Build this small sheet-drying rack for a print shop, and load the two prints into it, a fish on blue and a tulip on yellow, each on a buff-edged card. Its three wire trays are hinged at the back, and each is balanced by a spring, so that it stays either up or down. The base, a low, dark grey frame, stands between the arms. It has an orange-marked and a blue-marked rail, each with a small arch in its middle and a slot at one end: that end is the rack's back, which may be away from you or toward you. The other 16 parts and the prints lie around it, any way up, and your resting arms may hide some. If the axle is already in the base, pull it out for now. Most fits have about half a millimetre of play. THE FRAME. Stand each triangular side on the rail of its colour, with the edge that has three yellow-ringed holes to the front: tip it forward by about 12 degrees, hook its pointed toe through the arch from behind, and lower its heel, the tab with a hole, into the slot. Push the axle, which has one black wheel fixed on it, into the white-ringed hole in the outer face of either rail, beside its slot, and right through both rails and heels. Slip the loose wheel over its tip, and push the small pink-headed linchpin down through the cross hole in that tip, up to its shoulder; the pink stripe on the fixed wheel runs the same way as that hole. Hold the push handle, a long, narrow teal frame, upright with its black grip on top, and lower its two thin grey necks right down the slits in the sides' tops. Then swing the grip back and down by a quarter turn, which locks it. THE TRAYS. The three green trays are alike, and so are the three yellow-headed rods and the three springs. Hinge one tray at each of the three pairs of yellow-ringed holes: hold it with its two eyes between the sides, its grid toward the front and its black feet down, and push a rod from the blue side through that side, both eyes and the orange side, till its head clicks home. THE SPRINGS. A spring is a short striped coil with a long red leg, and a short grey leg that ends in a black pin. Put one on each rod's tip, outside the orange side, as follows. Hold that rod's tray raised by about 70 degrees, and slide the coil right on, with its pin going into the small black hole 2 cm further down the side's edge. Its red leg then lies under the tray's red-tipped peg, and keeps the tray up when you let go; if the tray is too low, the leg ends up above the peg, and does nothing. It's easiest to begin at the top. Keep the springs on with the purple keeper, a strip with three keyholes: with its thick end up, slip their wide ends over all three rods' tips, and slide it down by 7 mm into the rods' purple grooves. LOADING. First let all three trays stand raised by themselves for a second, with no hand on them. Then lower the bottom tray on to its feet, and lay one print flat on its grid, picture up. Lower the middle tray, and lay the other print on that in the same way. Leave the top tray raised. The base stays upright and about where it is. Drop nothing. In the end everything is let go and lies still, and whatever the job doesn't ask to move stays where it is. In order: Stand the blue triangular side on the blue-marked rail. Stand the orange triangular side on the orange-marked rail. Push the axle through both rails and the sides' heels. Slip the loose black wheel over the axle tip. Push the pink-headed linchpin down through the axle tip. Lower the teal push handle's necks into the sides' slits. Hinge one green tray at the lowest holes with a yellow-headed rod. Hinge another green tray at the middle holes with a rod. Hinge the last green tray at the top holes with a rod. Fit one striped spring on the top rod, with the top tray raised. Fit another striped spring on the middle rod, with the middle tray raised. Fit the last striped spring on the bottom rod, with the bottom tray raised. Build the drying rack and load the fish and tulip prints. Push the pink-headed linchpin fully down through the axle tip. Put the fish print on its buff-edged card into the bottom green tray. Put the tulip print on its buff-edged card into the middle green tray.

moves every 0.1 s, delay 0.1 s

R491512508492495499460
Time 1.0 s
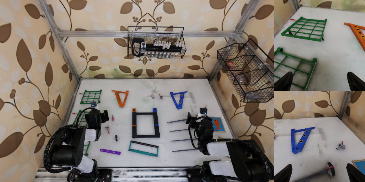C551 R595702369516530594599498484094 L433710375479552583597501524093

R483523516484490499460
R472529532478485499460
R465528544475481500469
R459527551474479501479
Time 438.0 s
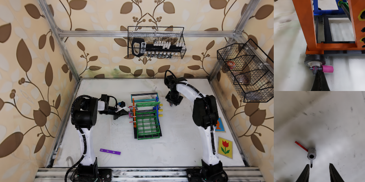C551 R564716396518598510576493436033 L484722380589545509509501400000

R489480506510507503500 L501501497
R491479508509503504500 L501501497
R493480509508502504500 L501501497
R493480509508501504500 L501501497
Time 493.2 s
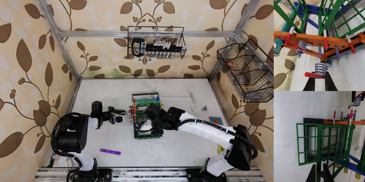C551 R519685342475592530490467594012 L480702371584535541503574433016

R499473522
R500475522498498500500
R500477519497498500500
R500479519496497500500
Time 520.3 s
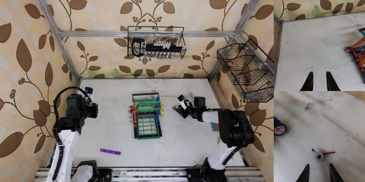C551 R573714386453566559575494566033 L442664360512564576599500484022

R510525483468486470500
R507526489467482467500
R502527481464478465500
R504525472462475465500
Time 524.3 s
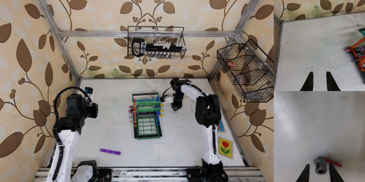C551 R569722392503600497520502598033 L442664360512564576599500484022

R501500503
R501500503
R501500503
R501500502
R501500502
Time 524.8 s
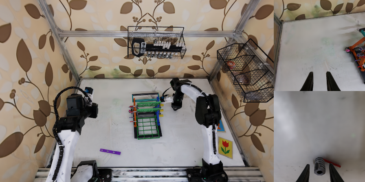C551 R569722392503600498520501598033 L442664360512564576599500484022

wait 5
R500498500
R499498499
R499498499
R499498499
R499498500
R499498499
R499498500501500500467
R499498500501500500467
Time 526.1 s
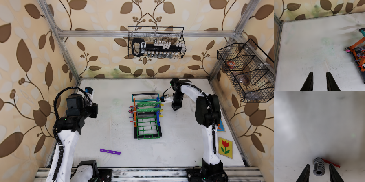C551 R569722392503600498520501598016 L442664360512564576599500484022

R499498499501500500485
R499498499500500500485
R499498499500500500485
R499498499
R500498499
R500498499
R500498499
R500498499
R500498499
R500498499
R500498499
R500498499
R500498500
R500498500
R500498500
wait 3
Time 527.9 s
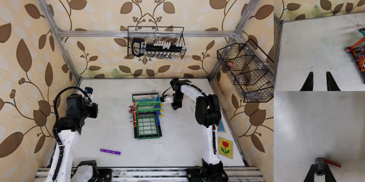C551 R569722392503600498521501598016 L442664360512564576599500484022

hold
R499498501
R499498501
R499499502
R499499502
R499499502
R499498502
R499499502
R499499502
R500499502
R501490501501499499490 L511496499499510503519
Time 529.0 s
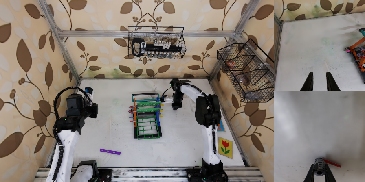C551 R569722391503600497521502598016 L442664360512564576599500484026

R503481499500498498490 L523492497497519507519
R515471514507496496490 L539481497498531511510
R526464528515494493490 L549475495499538514500
R544460541522492488490 L556470492501543515500
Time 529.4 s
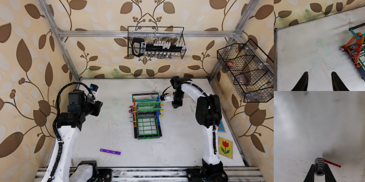C551 R569715394504600503517496598016 L452657362525564573592509461039

R558458551527493484490 L559469488502545516500
R568455553530495481490 L561470483503546515500
R570452552531496479490 L561471479504546515500
R559446550533496482490 L560474474505546514500
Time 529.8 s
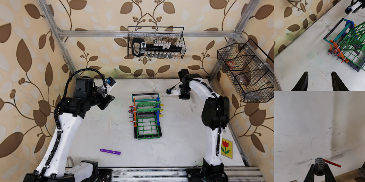C551 R588699409517593533509465593016 L475641362549563560558527423039

R549441551535495486490 L558476470506546513500
R508441551538488498490 L556479466507545512500
R472441549541481508490 L554480463508544510500
R443446539538475515490 L548484463507539508500
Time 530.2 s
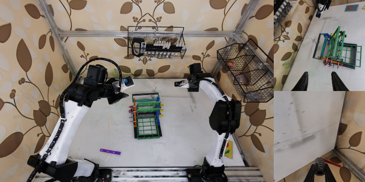C551 R593685418516580558501441580016 L493630356565563544521541411039

R426449531536471518490 L541487464506534506500
R420447521535469517490 L531492470504526505500
R422444513535469517490 L524495475503521504500
R426439504535469516490 L512500484500512503500
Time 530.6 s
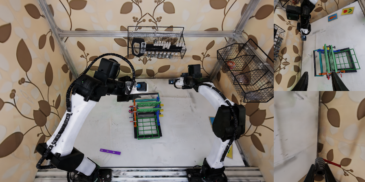C551 R567674421479559578493420559016 L507623349574561529491552415039

R429434497536469515490 L505504491497506502500
R432431486536469514490 L499507494496502502500
R434431478536468513490 L499507494495501501500
R438432468537468512490 L499507494495501502500
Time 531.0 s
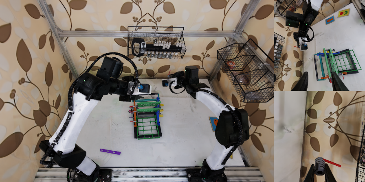C551 R549662415452538579491408539016 L508622348574561528489552415039

R442433460537468512490 L499507494495501502500
R447437451537468511490 L499507494495501502500
R452438445537468510490 L499507495496501501500
R458442437537469509490 L500505496497501501500
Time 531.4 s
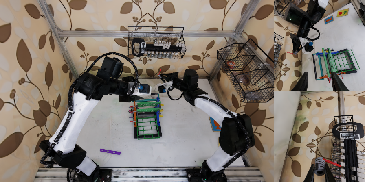C551 R532649401425512565494401511016 L507623348574562526488550414039

R463446432537469509490 L500503497
R469452426537470508490 L500503498
R474458422537471507490 L500502500
R481467421536473506490
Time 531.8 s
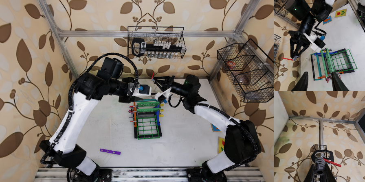C551 R521637380408491539503401484016 L507624347574563525487549414039

R485472420536474506490
R491481429532478505490
R495487438528481504490
R498494455520487503490
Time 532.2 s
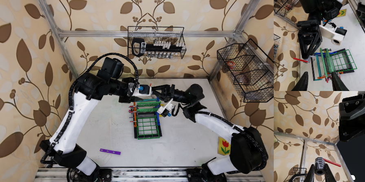C551 R517631357403480510515409461016 L507624347574563524487548413039

R500499469514492503490
R500501483509496502490
R501502493506499502490
R501501498505501502490
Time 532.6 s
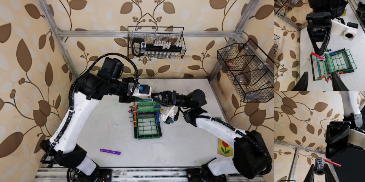C551 R516630350402479500519412455016 L507624347574563524487548413039

R501501500504501502490
R501501501504501502490
R501501501503501502490
R501502502503501502490
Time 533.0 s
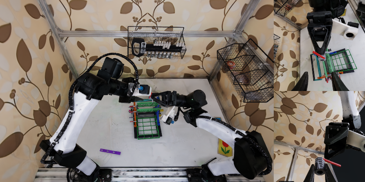C551 R517630349402478500520414454016 L507624347574563524487548413039

R500503503
R500502503
R499503504
R499503504
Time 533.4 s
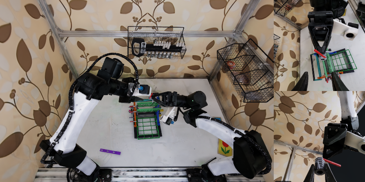C551 R517630349403476499521415451016 L507624347574563524487548413039

R500502503
R500501502
hold
hold
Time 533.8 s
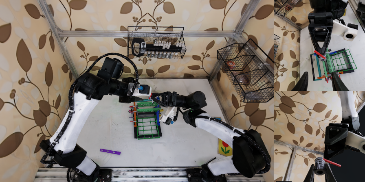C551 R517630349403477500521415451016 L507624347574563524487548413039

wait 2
L505499506503498497500
L510499512505496495500
L514504511506495494500
L514502508507494493500
L509502501505495495500
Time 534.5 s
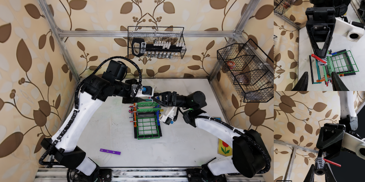C551 R517630349403477500520415452016 L511631349574563524488547413039

L505501498504496497500
L501496499504496498500
L499494500503497498500
L497490502504496498500
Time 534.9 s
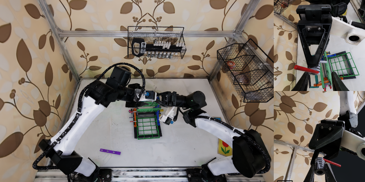C551 R517631349403477500520415452016 L513634348574562524489547413039

L497489502504497498500
L496489501503497498500
L496490500503497498500
L497491500503497498500
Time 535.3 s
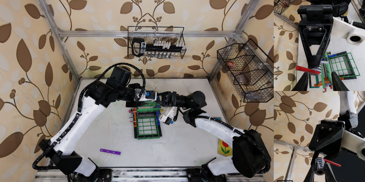C551 R517631349403477500520415452016 L513633348574562526490548413039

L498492500503498499500
L499497501
L501502502
L502502501
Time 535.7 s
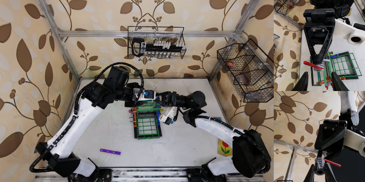C551 R517631349403477500520415452016 L512631348575560529493551414039

L502502501
L502502501
L501502501
L501502501
L501501501
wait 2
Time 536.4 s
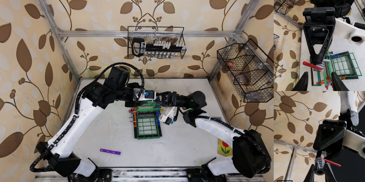C551 R517630349403477500520415452016 L513632348574561529492550414039

hold
L500498499
L500498499
L500498499
L499498499
L500498499
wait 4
L500500498497501500500
L500500497495503501500
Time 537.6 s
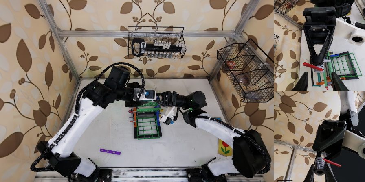C551 R517630349403477500520415452016 L513631348574560529492551414039

L503500498495503501500
L506504498495504501500
L506508498495503501500
L504509499496502501500
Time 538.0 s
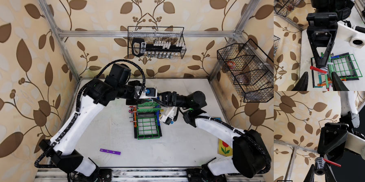C551 R517630349403477500520415452016 L514630349575560527491549413039

L502507498497502501500
L502505497497501501500
L502505497497501501500
L501505498
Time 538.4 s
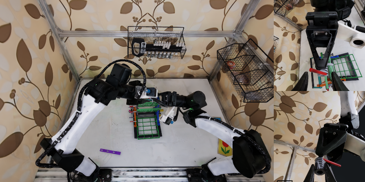C551 R517630349403477500520415452016 L515630349575561526491549413039

L500506498
L500505499
L500504499
L500503499
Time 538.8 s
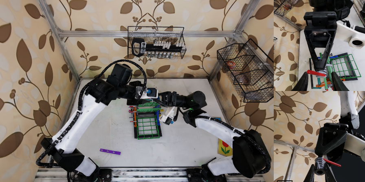C551 R517630349403477500520415452016 L515631349575562525490548413039

hold
hold
hold
hold
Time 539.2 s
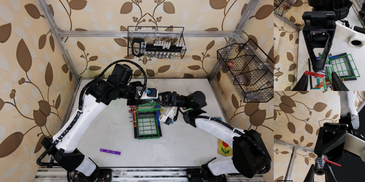C551 R517630349403477500520415452016 L515631348575562524489547412039

L500500500500500500460
L500500500500500500460
L500500500500500500482
L500500500500500500484
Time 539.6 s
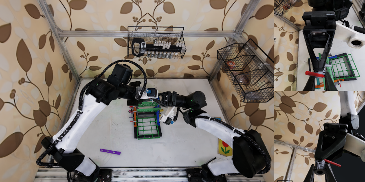C551 R517630349403477500520415452016 L515631348575562524490547412016

L500501500500500500484
L500500500500500500484
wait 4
R500500500500500500518
R500500499501500500518
R500500499501500500515
hold
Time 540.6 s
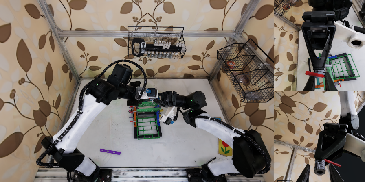C551 R517630349403477500520415452033 L515631348575562524490547412016

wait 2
R508500496501499500500
R515500492502497501500
R523502491502496501500
R529504493502497500500
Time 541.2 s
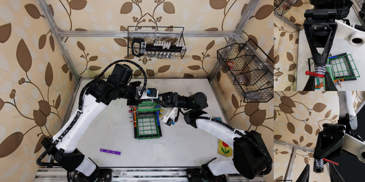C551 R520631348403476500521415451033 L515631348575562524490547412016

R526506498500499499500
R521507501499500499500
R511505501
R505505500
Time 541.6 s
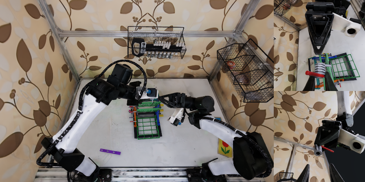C551 R527632349403475501521416450033 L515631348575562524490547412016

R501504500498498499500
R501505501498498498500
R501506501497499498500
R501506502497499498500
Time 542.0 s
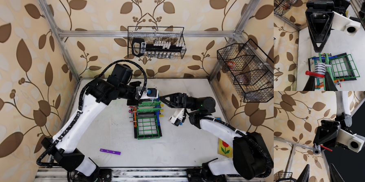C551 R528632349403475500521416449033 L515631348575562524490547412016

R500505502497499499500
R500504502497499499500
R500504502
R499504503
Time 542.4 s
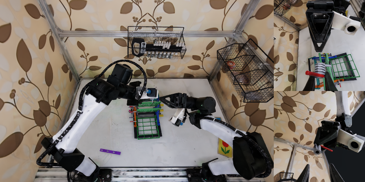C551 R528632348403476500521415451033 L515631348575562524490547412016

R499503502
R499502502
hold
hold
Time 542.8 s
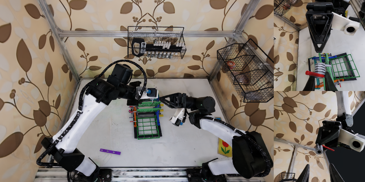C551 R528633349403476500521415452033 L515631348575562524490547412016

L504487515513505495490
L508475529527510491490
L505464548541513488490
L502458560550513488490
R500501503497501500500 L494454565556511490490
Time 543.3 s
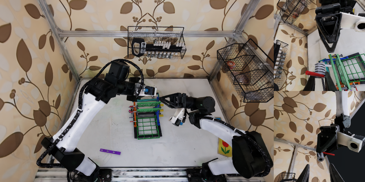C551 R528633349403476500521415452033 L514624362582545535487574433016

R500502506494502500500 L489453564559510492490
R493501514482503500488 L479460561557507496490
R487498522471505501488 L473465558555505498490
R479492527460508501493 L472497552538502499490
